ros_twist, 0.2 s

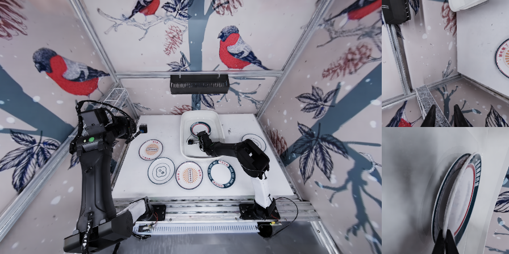R 470 -29 41, 81 6 -58, 58 5 82, 4. L 344 353 361, 84 -12 -52, -52 6 -85, 22. Camera -50 61 794, 64 0 -77, -1 -100 -1

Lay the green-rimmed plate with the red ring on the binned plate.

right_twist: {linear: {x: 0.006, y: 0.003, z: 0.010}, angular: {x: 0.00, y: -0.01, z: 0.02}}
right_gripper: {position: 0.017}
left_twist: {linear: {x: 0.000, y: 0.000, z: 0.000}, angular: {x: 0.00, y: 0.00, z: 0.00}}
left_gripper: {position: 0.023}
